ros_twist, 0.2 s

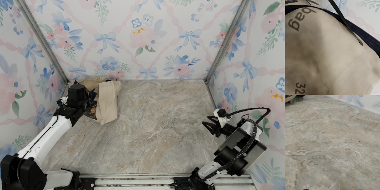R 285 -403 159, 69 63 -35, 67 -74 0, 49. L 410 285 254, 86 24 -45, 43 12 89, 7. Camera -120 -40 889, 63 0 -78, -1 -100 0

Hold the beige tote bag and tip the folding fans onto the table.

right_twist: {linear: {x: 0.000, y: 0.000, z: 0.000}, angular: {x: 0.00, y: 0.00, z: 0.00}}
right_gripper: {position: 0.048}
left_twist: {linear: {x: -0.047, y: -0.056, z: 0.079}, angular: {x: 0.39, y: 0.13, z: -0.58}}
left_gripper: {position: 0.000}
